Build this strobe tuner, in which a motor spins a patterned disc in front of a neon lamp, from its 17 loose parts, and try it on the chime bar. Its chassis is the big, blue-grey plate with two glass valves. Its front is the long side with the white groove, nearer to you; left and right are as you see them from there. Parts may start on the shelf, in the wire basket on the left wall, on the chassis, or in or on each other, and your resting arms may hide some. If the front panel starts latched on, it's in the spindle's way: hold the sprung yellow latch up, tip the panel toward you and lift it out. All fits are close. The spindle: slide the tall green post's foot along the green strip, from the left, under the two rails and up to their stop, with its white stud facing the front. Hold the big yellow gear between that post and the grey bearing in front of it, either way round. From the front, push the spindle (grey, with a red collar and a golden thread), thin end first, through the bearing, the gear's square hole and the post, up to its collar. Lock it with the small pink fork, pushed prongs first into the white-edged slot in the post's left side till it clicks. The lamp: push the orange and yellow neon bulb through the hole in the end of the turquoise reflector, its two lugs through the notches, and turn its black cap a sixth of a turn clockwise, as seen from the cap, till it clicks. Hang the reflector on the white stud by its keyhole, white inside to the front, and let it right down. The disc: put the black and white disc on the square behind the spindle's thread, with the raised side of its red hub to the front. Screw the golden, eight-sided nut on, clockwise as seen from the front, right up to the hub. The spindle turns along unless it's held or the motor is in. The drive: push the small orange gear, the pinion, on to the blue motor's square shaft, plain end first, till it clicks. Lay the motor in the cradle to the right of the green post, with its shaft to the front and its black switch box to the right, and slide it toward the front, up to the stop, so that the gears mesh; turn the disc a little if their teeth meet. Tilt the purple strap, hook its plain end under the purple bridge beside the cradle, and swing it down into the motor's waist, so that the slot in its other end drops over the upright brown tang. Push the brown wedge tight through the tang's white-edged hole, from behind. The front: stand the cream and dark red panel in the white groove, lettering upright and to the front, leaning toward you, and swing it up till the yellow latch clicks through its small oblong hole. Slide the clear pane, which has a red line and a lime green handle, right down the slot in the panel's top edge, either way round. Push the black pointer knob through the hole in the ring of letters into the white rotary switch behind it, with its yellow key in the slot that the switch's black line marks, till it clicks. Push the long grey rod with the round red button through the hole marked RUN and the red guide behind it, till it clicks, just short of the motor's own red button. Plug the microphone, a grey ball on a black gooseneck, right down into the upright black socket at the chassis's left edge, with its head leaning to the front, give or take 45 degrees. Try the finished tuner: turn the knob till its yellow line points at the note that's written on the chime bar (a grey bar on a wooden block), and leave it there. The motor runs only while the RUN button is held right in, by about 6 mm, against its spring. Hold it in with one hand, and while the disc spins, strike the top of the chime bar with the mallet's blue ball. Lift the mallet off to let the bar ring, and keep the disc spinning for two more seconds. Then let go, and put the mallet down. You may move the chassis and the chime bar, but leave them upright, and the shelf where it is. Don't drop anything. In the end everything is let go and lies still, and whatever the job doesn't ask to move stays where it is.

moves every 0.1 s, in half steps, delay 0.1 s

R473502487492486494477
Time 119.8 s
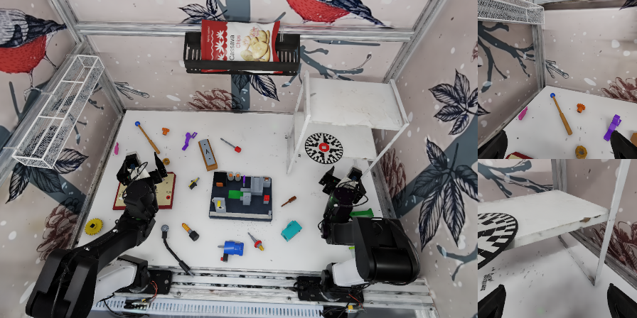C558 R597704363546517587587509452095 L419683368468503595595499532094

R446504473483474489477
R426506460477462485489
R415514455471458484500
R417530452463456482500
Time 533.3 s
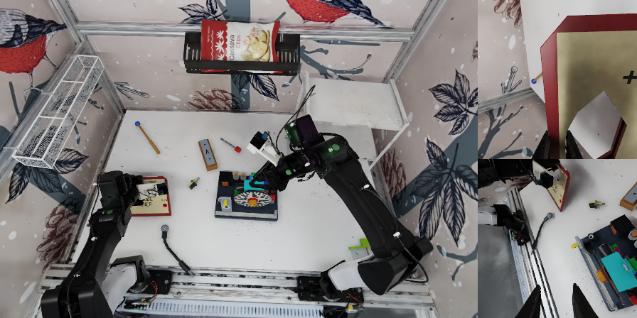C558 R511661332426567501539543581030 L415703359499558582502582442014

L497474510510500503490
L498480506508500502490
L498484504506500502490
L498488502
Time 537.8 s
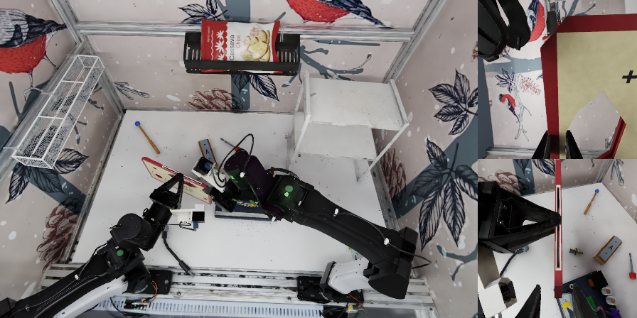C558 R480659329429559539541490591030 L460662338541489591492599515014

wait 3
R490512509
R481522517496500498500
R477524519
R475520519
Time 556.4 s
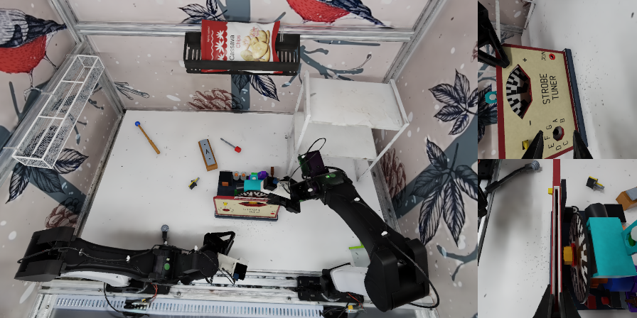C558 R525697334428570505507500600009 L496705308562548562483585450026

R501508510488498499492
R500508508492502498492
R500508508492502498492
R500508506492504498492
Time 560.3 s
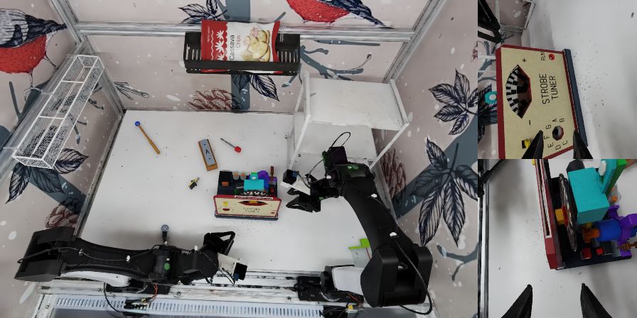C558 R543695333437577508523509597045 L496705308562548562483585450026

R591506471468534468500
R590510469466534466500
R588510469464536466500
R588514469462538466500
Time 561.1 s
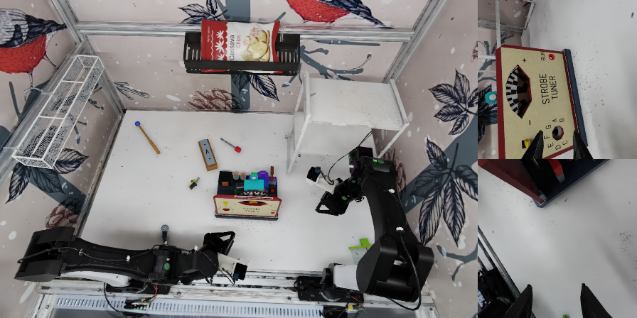C558 R570700329465594501561522576045 L496705308562548562483585450026

R584520469462540464500
R584520469462540464500
R584522467462540464500
R584524465464540464500
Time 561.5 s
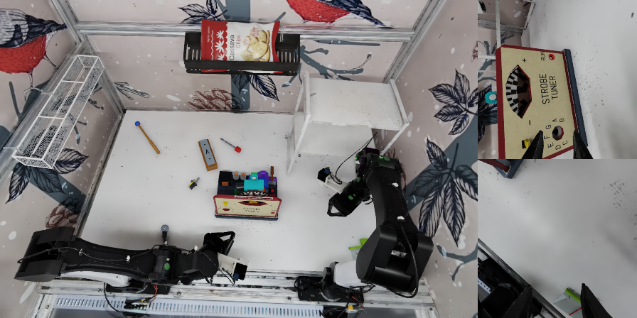C558 R581705327479597491577522559045 L496705308562548562483585450026

R586526463464540464500
R586526463464538464500
R586530463464538464500
R586532463464538462500
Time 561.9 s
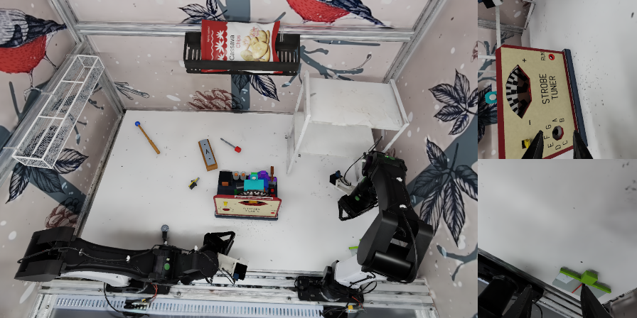C558 R593710323490597478590518540045 L496705308562548562483585450026

R584532463466536464500
R576528466468532466500
R566522466472528471500
R552518469477522475500
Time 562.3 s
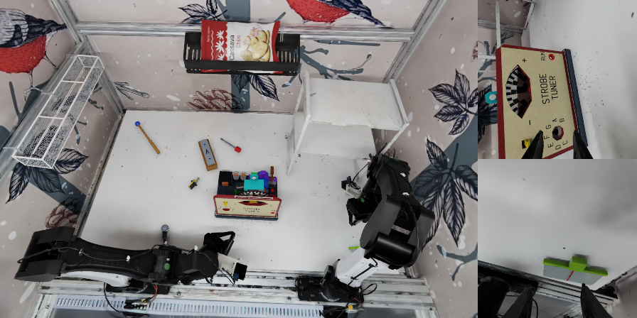C558 R603717320497594467597511522045 L496705308562548562483585450026

R542516470481516481500
R533514472483512485500
R526512470485510487500
R522510471485508489500
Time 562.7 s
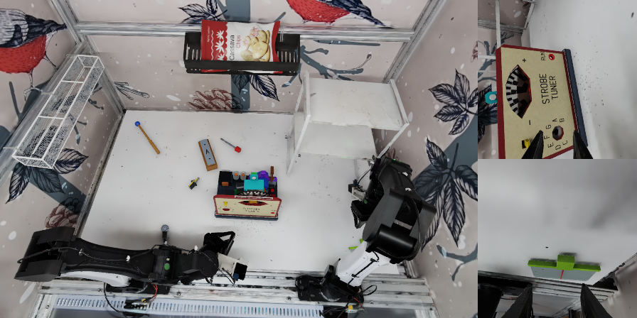C558 R608720319501593463599505515045 L496705308562548562483585450026

R520508471485506491500
R518508471483506491500
R518510469484506493500
R514506471484506493500
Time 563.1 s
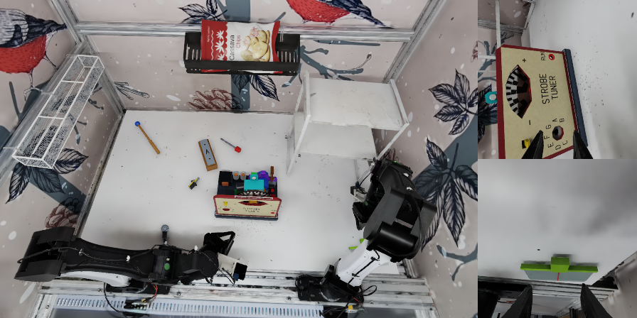C558 R610722318503592462599502513045 L496705308562548562483585450026

R513502473486504495500
R509498475488504495500
R507496476488502495500
R507496476488502497500
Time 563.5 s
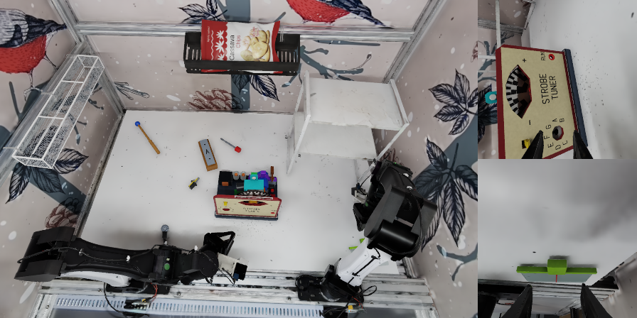C558 R610723318503592461599501511045 L496705308562548562483585450026

R507494476488502497500
R505494478488502499500
R501494480490500499500
R497496486492500500500
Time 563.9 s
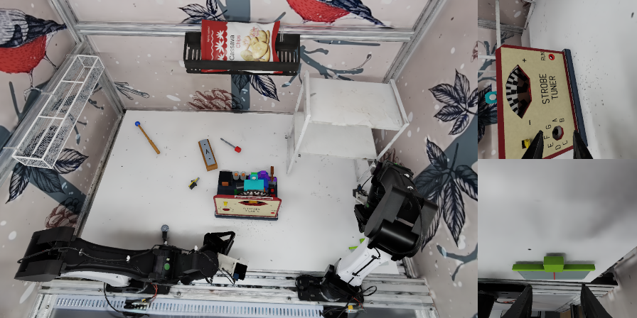C558 R611723316505590458599500511045 L496705308562548562483585450026

R498496492
R496498496
hold
hold
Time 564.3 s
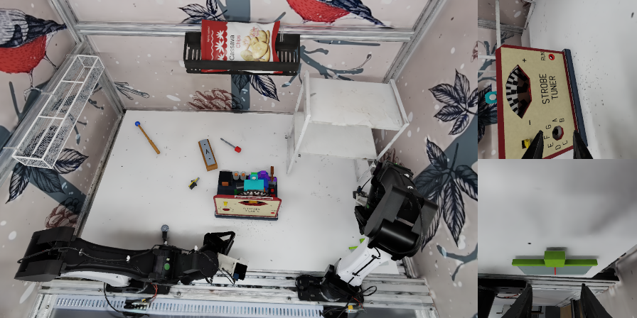C558 R611722314504589456599500510045 L496705308562548562483585450026

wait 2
R497526490
R499546480
R499546484
R510536497508500496500
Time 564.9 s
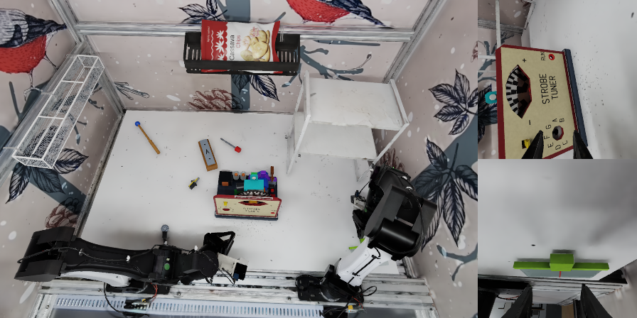C558 R609727310502588452600503509045 L496705308562548562483585450026

R515528509510498495500
R514526505508498496500
R512526503508498496500
R512526501506498498500
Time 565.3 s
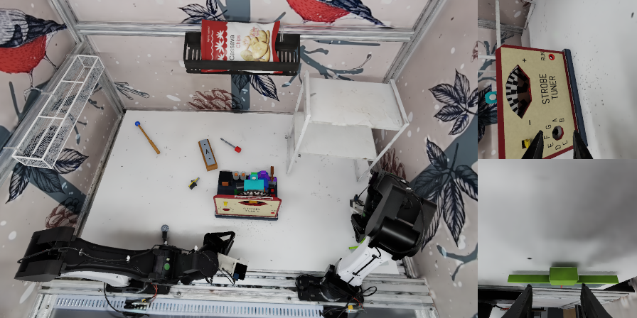C558 R610730309503589454600501509045 L496705308562548562483585450026

R512524501506496498500
R512518505506496498500
R510512505506496498500
R510508507506496498491
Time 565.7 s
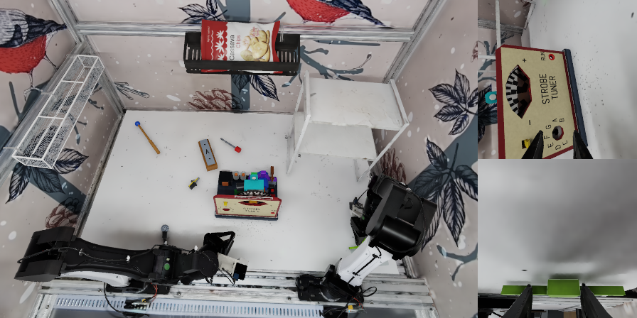C558 R610733308503589454600501509045 L496705308562548562483585450026

R508506508504498498491
R508504506504498498495
R508504506
R506504506
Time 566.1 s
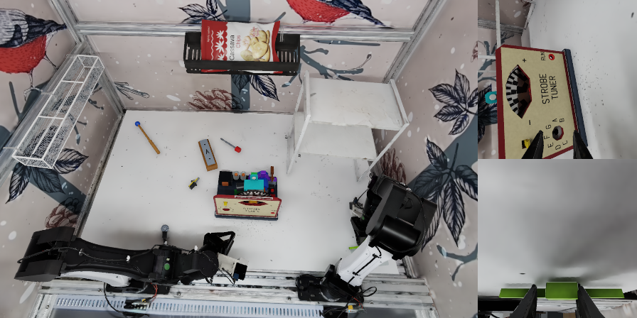C558 R611733309504589455600500509036 L496705308562548562483585450026

R504502504
hold
hold
R500500500500500500464
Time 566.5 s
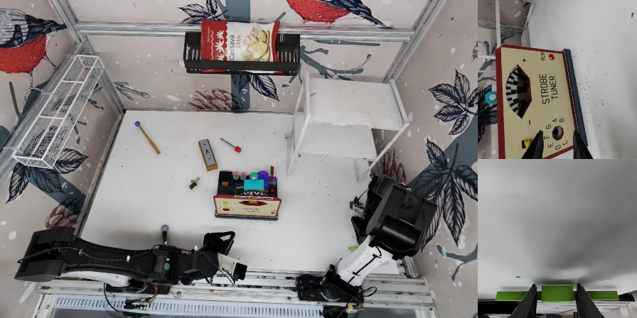C558 R611734309504590456600500510036 L496705308562548562483585450026

R500500500500500500464
R500500500500500500475
R500500500500500500475
R500500500500500500475
R500478500
R500456500
R500456500
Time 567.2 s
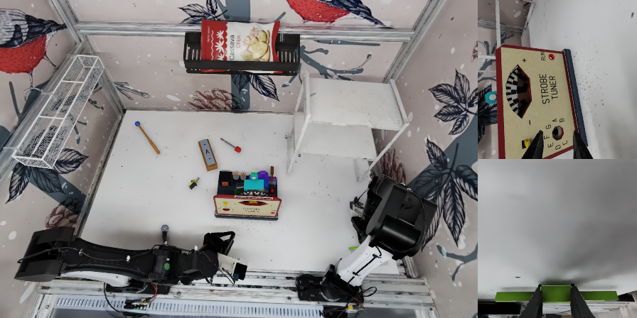C558 R611733309504589455600500510026 L496705308562548562483585450026

R500460502
R500472498
R498478498
R500480500
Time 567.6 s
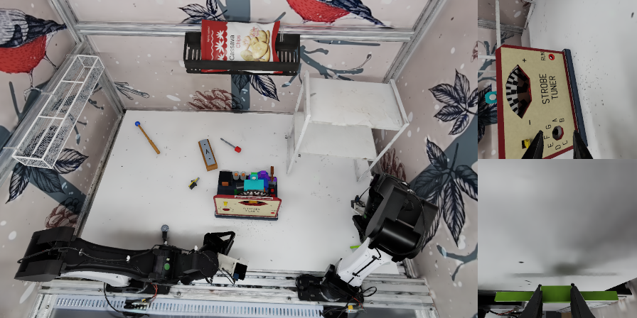C558 R611731309504589455600500510026 L496705308562548562483585450026

R500480500
R502484502
R502488502
R500496500
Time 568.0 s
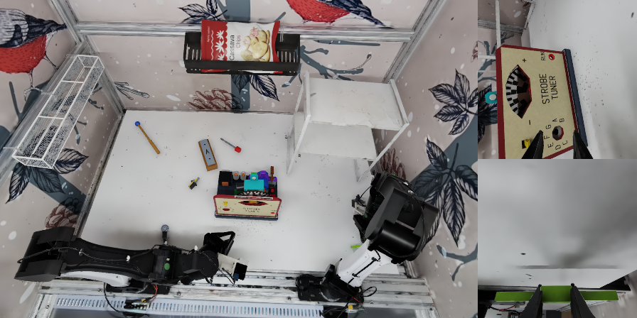C558 R611728309505590456600500510026 L496705308562548562483585450026

hold
hold
hold
R474474507512500501490
R447446515524502501490
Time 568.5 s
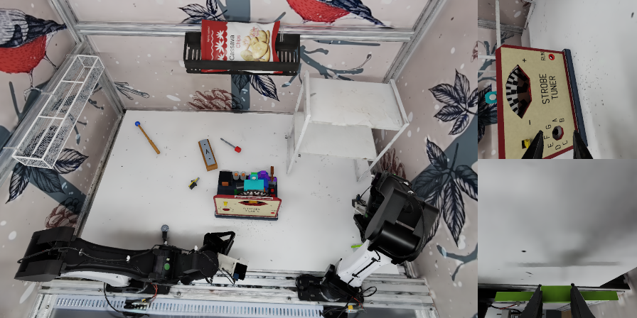C558 R611727309505590457600500510026 L496705308562548562483585450026

R415424523536504502490
R389420524540504506490
R377428521539508510490
R377434519539512514490
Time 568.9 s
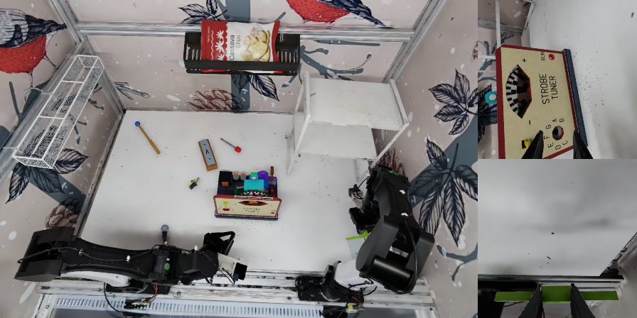C558 R599712314510597479599493513026 L496705308562548562483585450026

R377436523541514514490
R379436529545516514490
R380432539549516513490
R382428547551520513490
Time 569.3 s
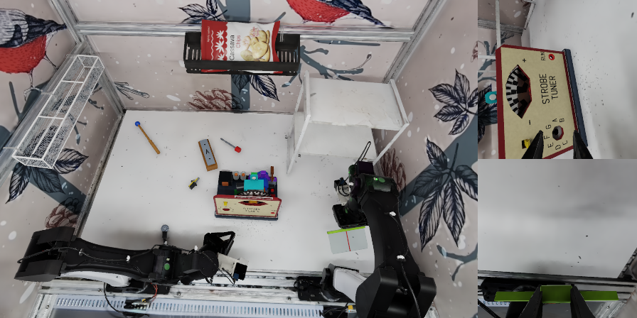C558 R581701316507600502599493513026 L496705308562548562483585450026

R385428550553522513490
R385430552553524513490
R397438554551524511490
R411442557549526511490
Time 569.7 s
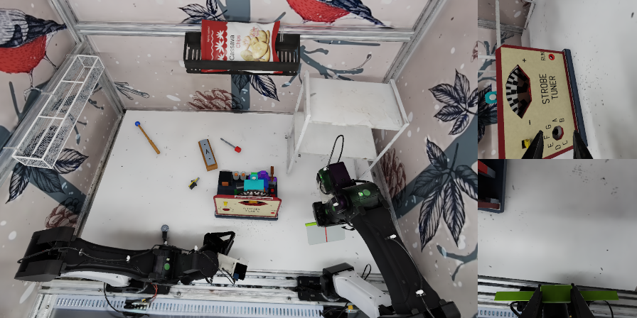C558 R562691318503597523599494513026 L496705308562548562483585450026

R423448560549528511490
R421446562551526511490
R413444565553524513490
R415444565551522513490
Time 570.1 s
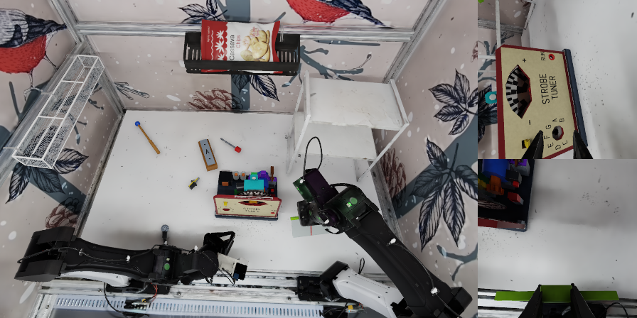C558 R552685320504592539599492508026 L496705308562548562483585450026

R411444565551520515490
R407442565553520517490
R409442561551518517490
R405442559553518519490
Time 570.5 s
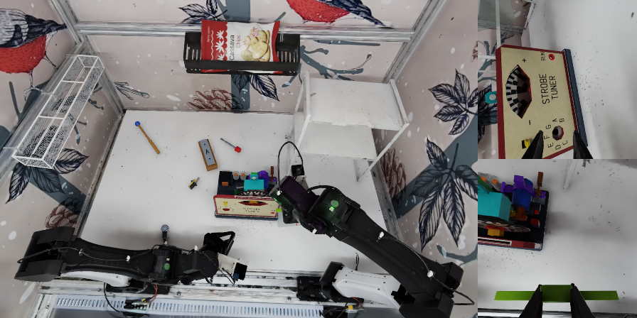C558 R540680325506584554599490505026 L496705308562548562483585450026

R401440558555518519490
R405444553553516519490
R409446551551514521490
R419448549547514521490
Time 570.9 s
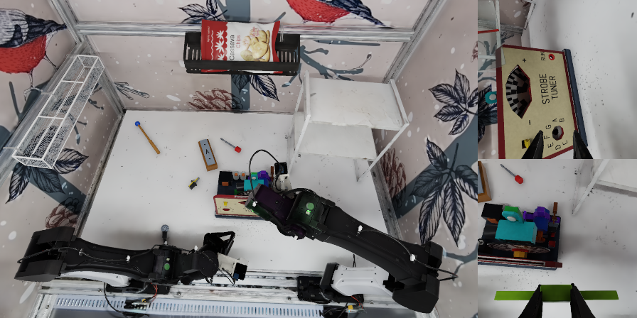C558 R529675329507573568599490501026 L496705308562548562483585450026

R424450542543512522490
R428454538539512522490
R436458532535510522490
R447464527529508520490
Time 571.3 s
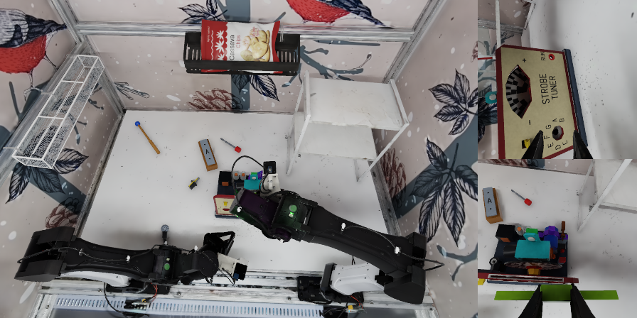C558 R522672332508564577600491498026 L496705308562548562483585450026

R453472525525508521490
R455478523523506519490
R453484521523506519490
R453488521523506519490
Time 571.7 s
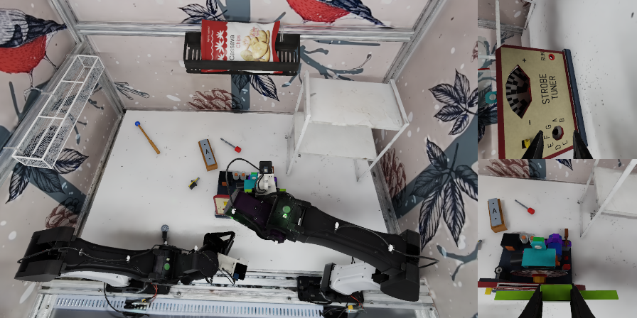C558 R520671333507560579600492496026 L496705308562548562483585450026

R453494519523506517490
R457498518521506515490
R463498514517504513490
R469494514515504515490
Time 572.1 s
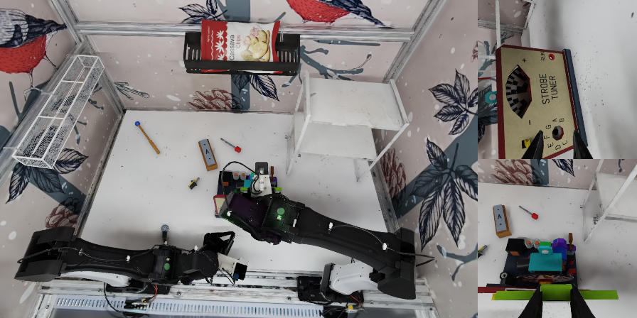C558 R517672334507557582600494496026 L496705308562548562483585450026

R473490512515504515490
R473492512515504513490
R475492511513504513490
R476492509511504513490
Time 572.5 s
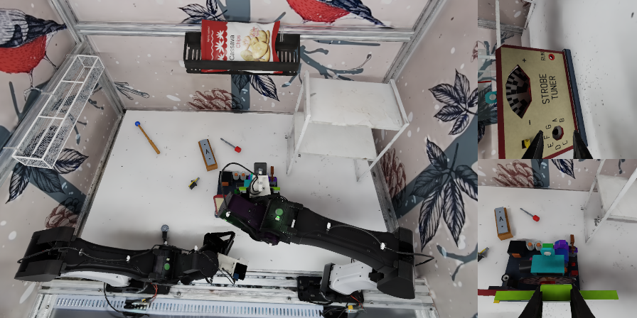C558 R516671335507555584600496495026 L496705308562548562483585450026

R480494507509504512490
R486494505507502510490
R492498504502500506490
R496498502
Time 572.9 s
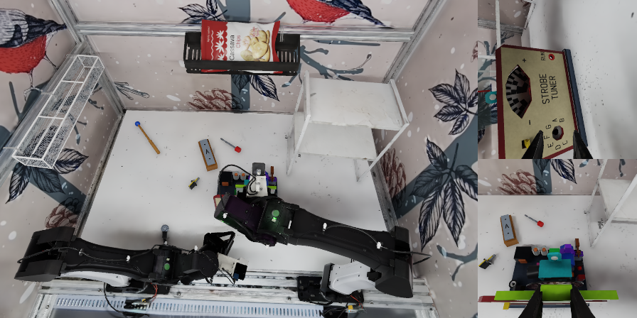C558 R514671336505552585600500494026 L496705308562548562483585450026

hold
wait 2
R502504500
R502508500
R500514498
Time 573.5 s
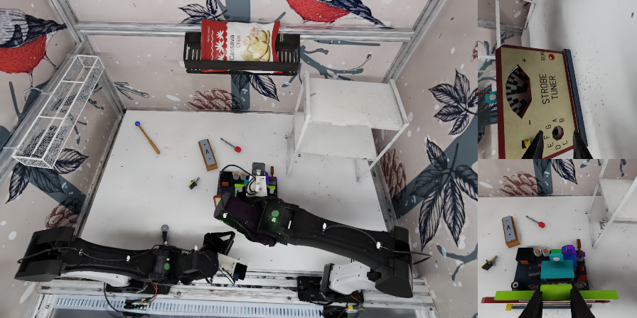C558 R513671336505551586600501494026 L496705308562548562483585450026

R500516498500500498490
R502512498
R500506498
hold
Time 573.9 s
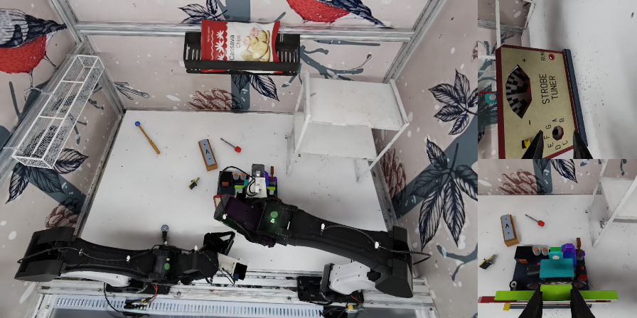C558 R514673336505552585600500494026 L496705308562548562483585450026

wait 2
R500504498
R500504500
R500506498
R500506500502500502490
R500506498
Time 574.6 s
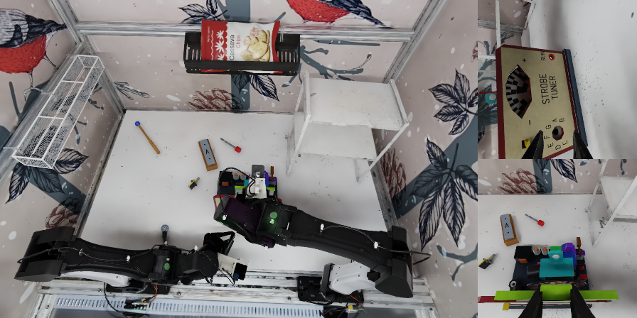C558 R514673336505551586600500493026 L496705308562548562483585450026

R500506496
R500500498
R500502500
R500502502
